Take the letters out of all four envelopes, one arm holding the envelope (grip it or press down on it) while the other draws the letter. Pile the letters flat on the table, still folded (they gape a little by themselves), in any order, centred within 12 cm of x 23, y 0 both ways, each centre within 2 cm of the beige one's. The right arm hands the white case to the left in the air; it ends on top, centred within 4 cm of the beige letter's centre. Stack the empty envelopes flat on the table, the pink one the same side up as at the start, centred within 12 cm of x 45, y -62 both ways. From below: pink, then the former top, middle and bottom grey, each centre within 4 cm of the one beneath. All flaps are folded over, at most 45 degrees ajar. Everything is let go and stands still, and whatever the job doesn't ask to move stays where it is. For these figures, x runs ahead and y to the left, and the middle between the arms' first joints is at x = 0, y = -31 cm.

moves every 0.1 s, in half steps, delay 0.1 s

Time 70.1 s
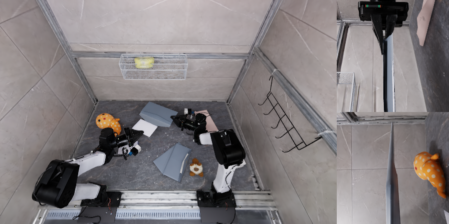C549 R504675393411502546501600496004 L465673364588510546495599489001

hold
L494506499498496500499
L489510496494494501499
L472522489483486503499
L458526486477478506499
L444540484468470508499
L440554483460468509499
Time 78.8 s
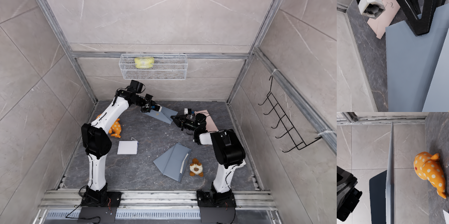C549 R504675393411502546501600497004 L487656403575561525466568435000

L499492484483500503500
L501522486481500505500
L502532488483502503500
L503522494487502502500
L505512497492502499500
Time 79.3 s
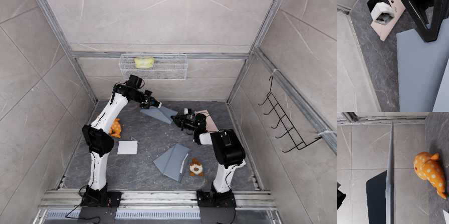C549 R504675393411502546501600497004 L486654401574564522465564432000

L505506497
L505504497
L505504497
L502504498
L502504498
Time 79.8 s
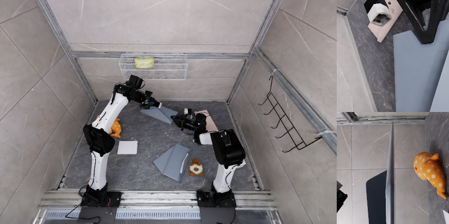C549 R504675393411502546501600497004 L486655401575564520465563431000

hold
hold
hold
R518504501500504500496 L507502495496496501514
R534508502498506498496 L512506488491492502506
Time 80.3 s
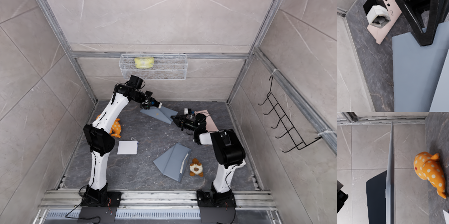C549 R504675393411502546501600497004 L487655401575563519465563430001

R561514501497512495496 L525510476485486505505
R582522499495518493496 L530514467480482507500
R585524491493518493496 L530504467482478509500
R585524489494516491496 L524492468484474507505
R583524489494516491496 L518480469488472508505
